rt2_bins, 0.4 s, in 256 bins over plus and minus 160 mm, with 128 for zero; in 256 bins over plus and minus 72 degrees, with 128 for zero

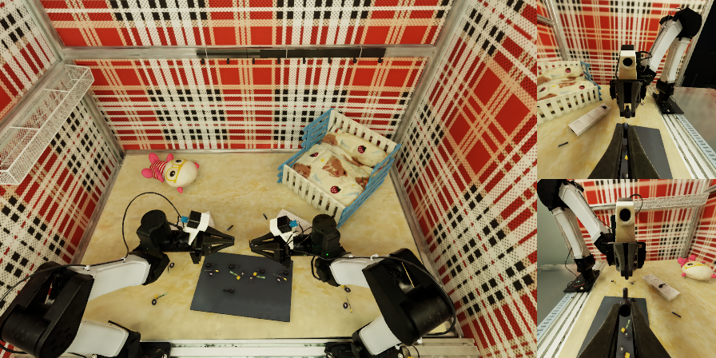R 230 -23 186, 1 100 -4, 100 -1 -6, 14. L 234 49 207, 1 -100 -2, -100 -1 4, 4. Camera -118 -56 885, 64 0 -77, 0 -100 0

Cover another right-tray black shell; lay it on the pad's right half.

0 128 128 129 129 128 128 230 128 128 129 128 128 128 255
